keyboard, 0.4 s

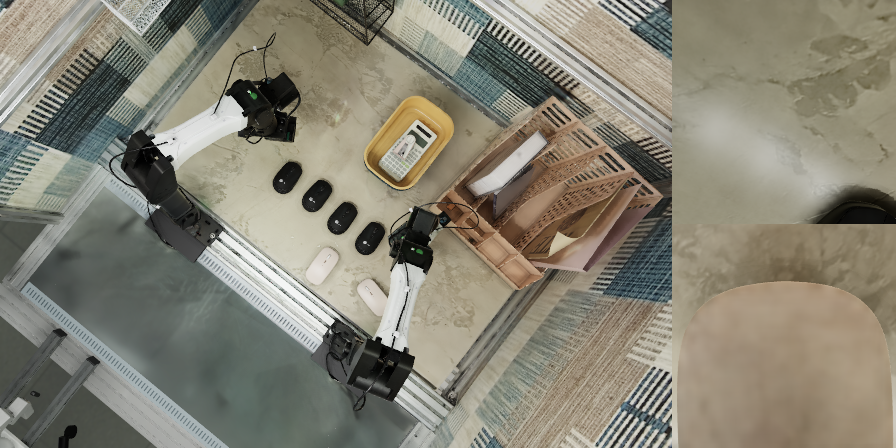R 179 1113 17, 18 97 14, 64 -1 -77, 55. L -191 1080 302, 0 100 1, 99 0 -11, 92. Camera 1187, -2 100 6, 100 2 0

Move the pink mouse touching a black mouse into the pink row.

R> a29 r9 k5 q13 x14 L> d1
